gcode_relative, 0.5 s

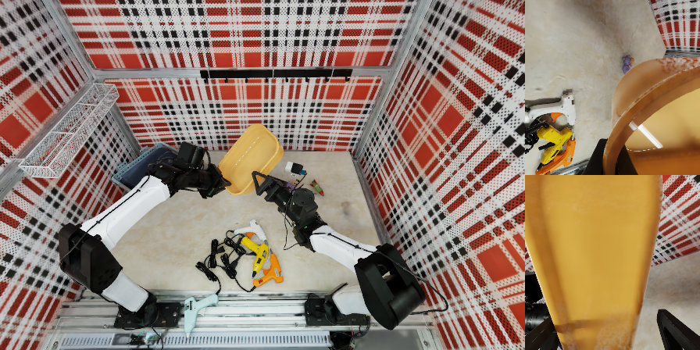R 355 -70 291, 78 62 9, 45 -46 -76, 86. L 363 55 241, 38 -59 -71, 40 -59 70, 5. Camera -126 -69 881, 64 0 -77, -1 -100 0

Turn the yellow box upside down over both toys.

T1 G91 G1 X0.0 Y-0.2 Z0.5 A0.0 B0.0 C0.0 S87.1
T2 G91 G1 X0.0 Y0.0 Z0.0 A0.0 B0.0 C0.0 S0.0
